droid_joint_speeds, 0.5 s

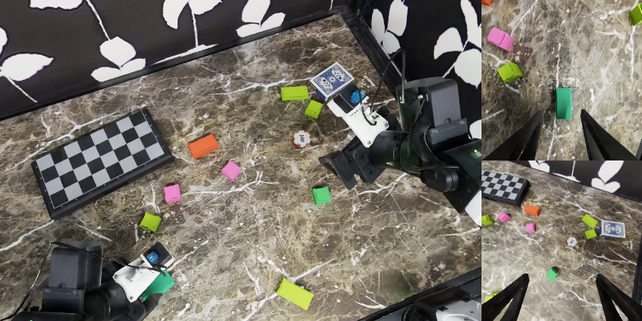R joints -1 70 56 -38 -17 -20, 329 -268 182, 59 26 -76, 40 -92 -1, 93. L joints -24 80 45 -37 17 43, 242 143 73, 16 -40 -90, -94 -35 -1, 55. Camera 137 -8 759, 37 -13 -92, -36 -93 -1

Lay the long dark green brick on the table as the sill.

[0.00, 0.00, 0.00, 0.00, 0.00, 0.00, 0.00, 0.00, 0.01, 0.00, -0.01, 0.00, 0.00, 0.42]
